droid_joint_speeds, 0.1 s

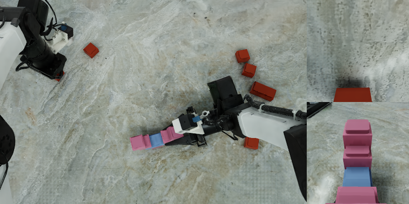R joints 19 119 54 -7 -71 -71, 272 -41 36, -22 93 -30, 97 22 -2, 31. L joints -3 141 123 -73 0 26, 471 274 28, -3 0 -100, -50 -86 1, 30. Camera 152 2 742, 29 -1 -96, -4 -100 0

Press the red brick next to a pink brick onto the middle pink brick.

[0.00, 0.00, 0.00, 0.00, 0.00, 0.00, 1.00, -0.20, -0.43, -0.31, -0.08, 0.01, -0.67, 1.00]
